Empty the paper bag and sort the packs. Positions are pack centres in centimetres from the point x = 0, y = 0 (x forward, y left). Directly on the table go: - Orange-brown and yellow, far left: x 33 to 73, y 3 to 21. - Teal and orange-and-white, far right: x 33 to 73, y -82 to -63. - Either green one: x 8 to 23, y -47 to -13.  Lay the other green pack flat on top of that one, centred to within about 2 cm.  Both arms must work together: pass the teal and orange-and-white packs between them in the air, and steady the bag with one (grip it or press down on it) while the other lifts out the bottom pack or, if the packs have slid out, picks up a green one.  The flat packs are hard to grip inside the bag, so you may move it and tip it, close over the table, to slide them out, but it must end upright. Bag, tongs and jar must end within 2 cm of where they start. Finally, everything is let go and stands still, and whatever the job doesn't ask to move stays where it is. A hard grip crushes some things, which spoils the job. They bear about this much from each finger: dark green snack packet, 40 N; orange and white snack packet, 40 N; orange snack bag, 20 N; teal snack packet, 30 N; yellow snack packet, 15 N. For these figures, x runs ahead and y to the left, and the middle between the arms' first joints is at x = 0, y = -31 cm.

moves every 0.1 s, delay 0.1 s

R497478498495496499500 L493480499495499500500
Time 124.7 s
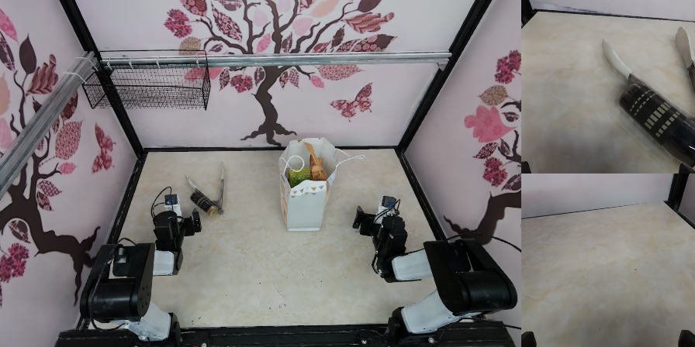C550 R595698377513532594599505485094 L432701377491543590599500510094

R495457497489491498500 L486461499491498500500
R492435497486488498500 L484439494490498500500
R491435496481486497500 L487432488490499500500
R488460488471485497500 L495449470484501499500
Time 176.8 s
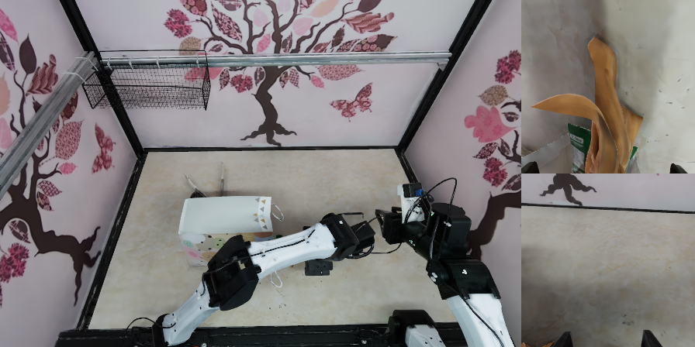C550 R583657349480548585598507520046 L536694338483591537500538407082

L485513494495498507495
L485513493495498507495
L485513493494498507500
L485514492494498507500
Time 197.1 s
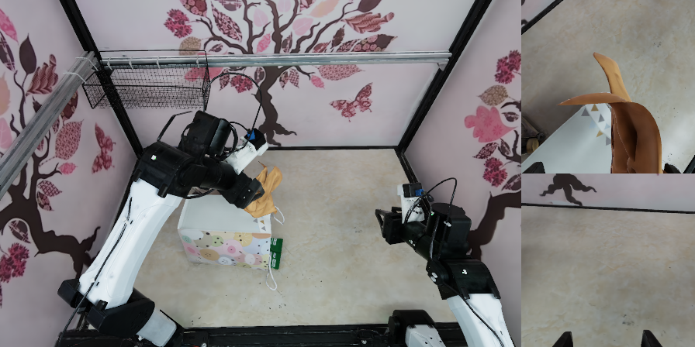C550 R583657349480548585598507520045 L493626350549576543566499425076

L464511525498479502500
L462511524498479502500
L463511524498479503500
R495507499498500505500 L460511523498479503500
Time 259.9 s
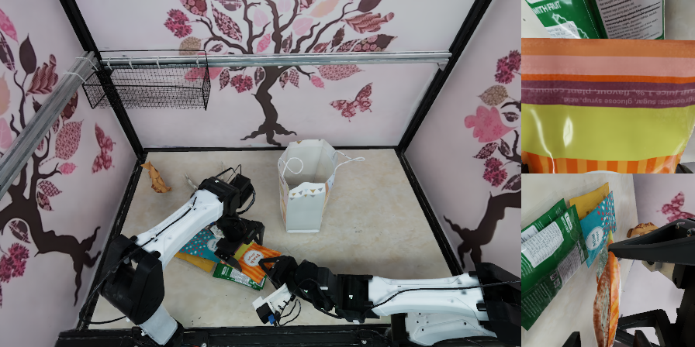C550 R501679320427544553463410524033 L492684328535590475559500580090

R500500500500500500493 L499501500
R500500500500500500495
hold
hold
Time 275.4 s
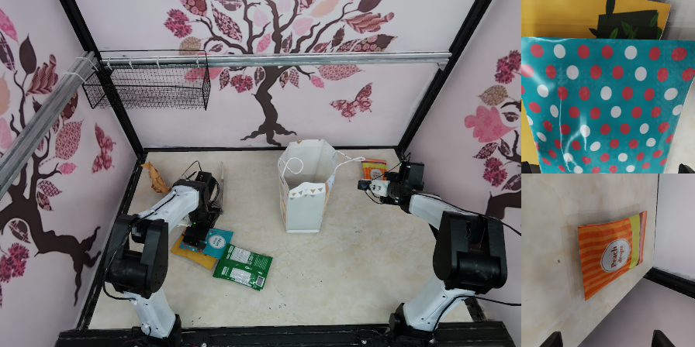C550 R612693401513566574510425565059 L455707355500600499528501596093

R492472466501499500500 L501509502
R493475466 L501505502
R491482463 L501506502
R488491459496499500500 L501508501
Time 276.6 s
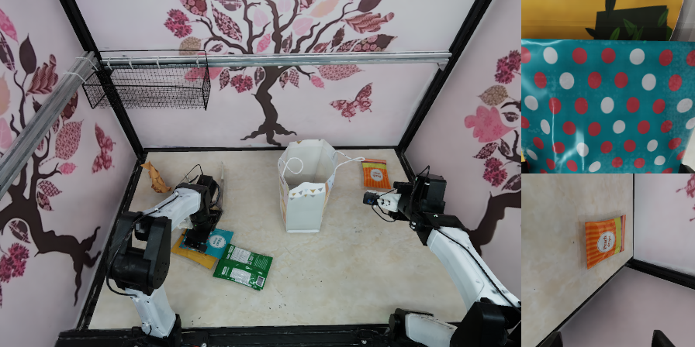C550 R603672375510560580506420559060 L455711355500600500528500596093

R479512450494495500500 L500506499499501500491
R484510459495496500500 L500505498499501500491
R484513460495495500500 L500505498499500500491
R483518458493494500500 L500505498499500500495
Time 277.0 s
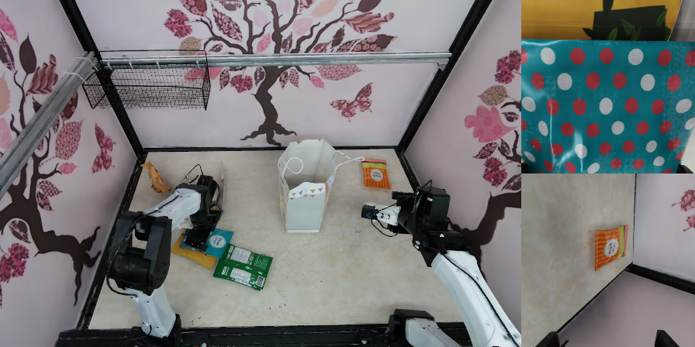C550 R598670364506558581503419558063 L455711355500600500528500596090

R478520452493492500500 L500505498499501500495
R483517461494494500500 L500505497499501500495
R480519463494491500500 L500505497499501500506
R476522464493489499500 L499505497
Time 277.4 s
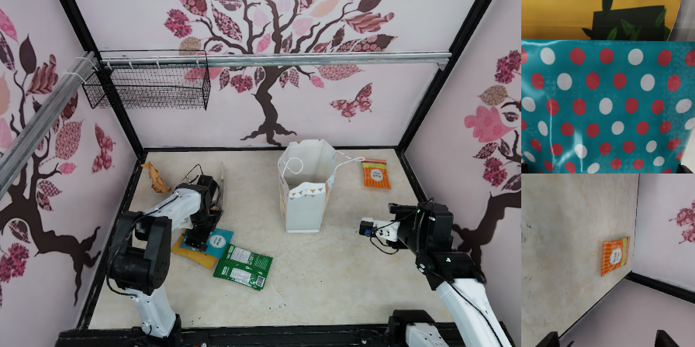C550 R592669353500557582499418557063 L455711356500600501528499596090

R470524461492486499500 L499505497
R466520463493483499500 L495504498
R466514467494482498500 L489503500
R474515476493486498500 L489503500
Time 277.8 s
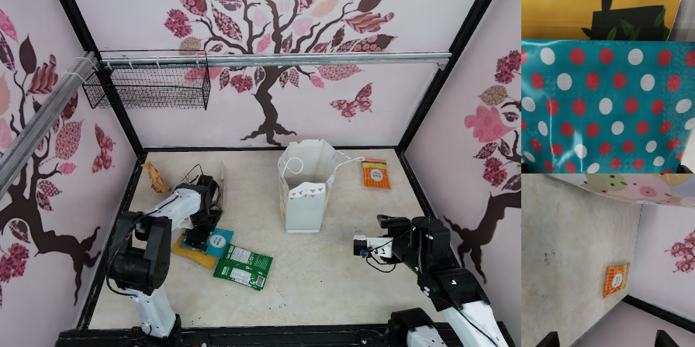C550 R581670344485557581489418556063 L455711356500600501528499596090

R474512476494485498500 L489492500
R473506476496484498500 L488483500
R477503479498486498500 L489481501
R477500478499485499500 L491471501
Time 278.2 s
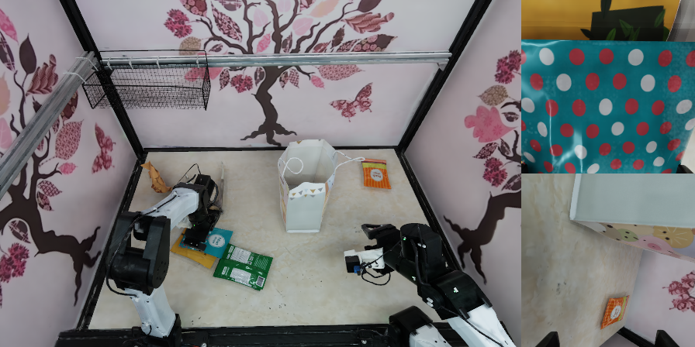C550 R570672337470560574477420555063 L454710356502600500528499596090

R475496476500483499500 L493461502
R480495480501486499500 L494462503
R481496479500486499500 L503458496501502499500
R483498479500487499500 L511456487499504497500
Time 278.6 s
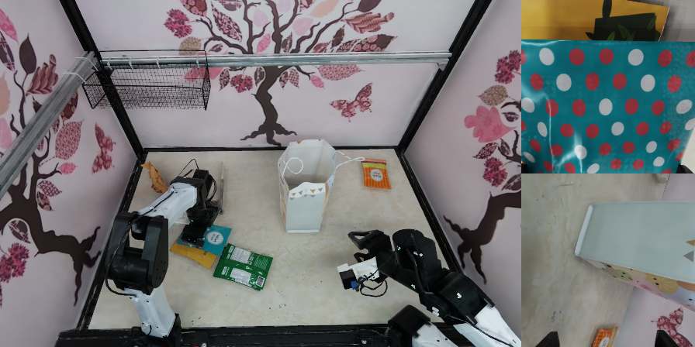C550 R561670331457559568468419550063 L454706356502600498529502596090

R481498477500485499500 L518451482498506495500
R480498475501484499500 L527449480500508492500
R481498475501484499500 L533452477500509489500
R482499475501484499500 L534457476499509488500
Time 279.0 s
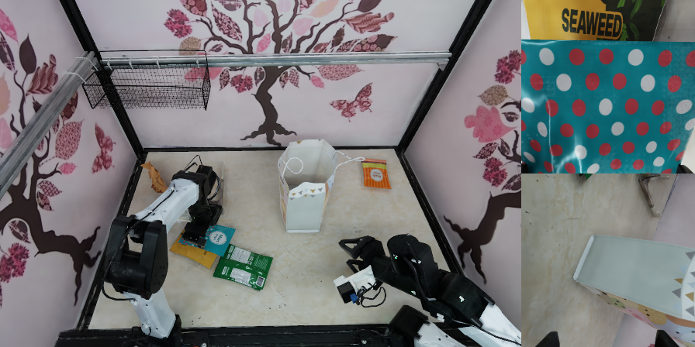C550 R553670325445559560460419543063 L459698352505600494534504594090

R476499481502487500500 L535462477499509487500
R469498486503489500500 L537465478500509487500
R461497491505491501500 L539466477500509486500
R473497500504497502500 L528469484501507489500
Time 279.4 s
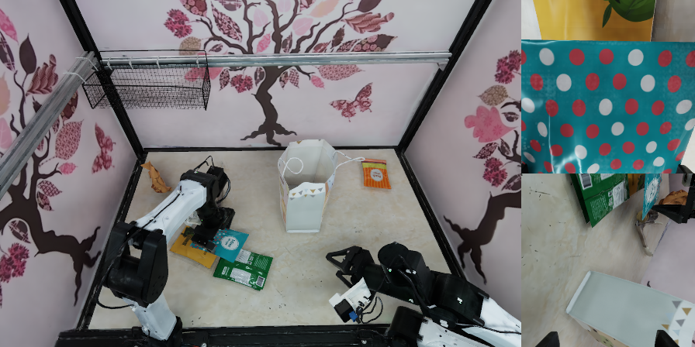C550 R543670316435559547451419534063 L470694345514598489543504590090

R473494504506502505500 L527470483501506489500
R470493504507505508500 L528471481500506488500
R462496500507504508500 L531470477500507487500
R470500503506505506500 L527471479500506488500
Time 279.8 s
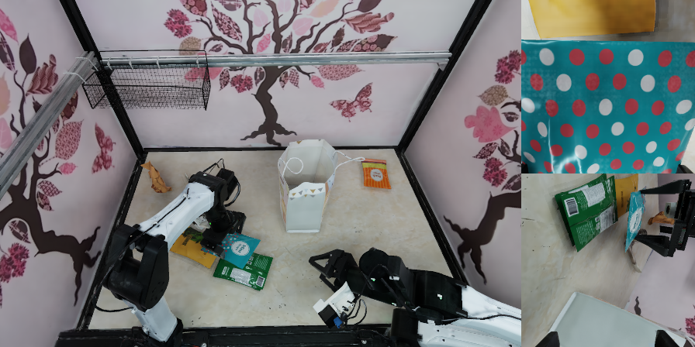C550 R532669314431556546452417528063 L479691340521597485550503587090

R477499503505507507500 L523474479499504490500
R482497501505507508500 L518477480498503491500
R483498497505506508500 L516478480497503492500
R487500499504506507500 L514479481497502493500
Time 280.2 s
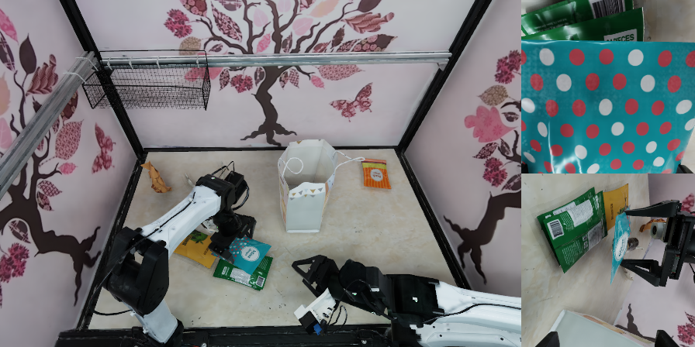C550 R522670312429552548455415526063 L486689336527595481556501583090

R491501501503506506500 L511479482498502493500
R494500502503505505500 L509480484498501494500
R495500501503504504500 L507481485498500494500
R495502500503504503500 L507481486498500495500
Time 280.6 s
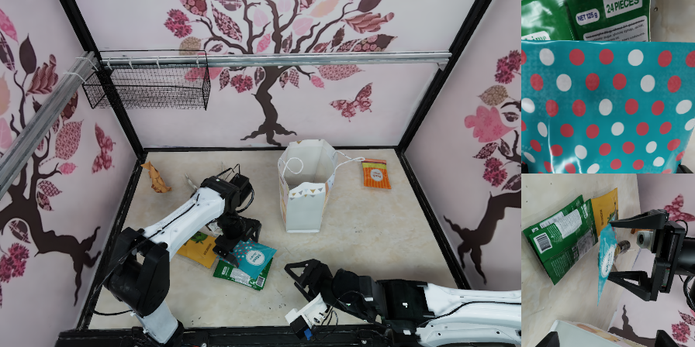C550 R518670311427547550460412525063 L490689333529593478558501581090

R496503500502504503500 L506482486498500495500
R496504500502504502500 L506481486499501495500
R499503501502503502500 L505482487499500495500
R501503502502503501500 L503482489499500496500
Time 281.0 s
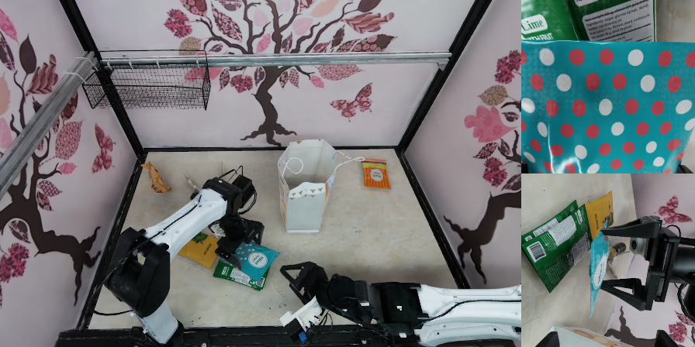C550 R515670310427545551462411525063 L491689331530592476560502580090

R503502503502503501500 L501482491500499496500
R504504503502503501500 L501481492500499496500
R504504502 L501482492500499496500
R504505502 L501482492500499496500
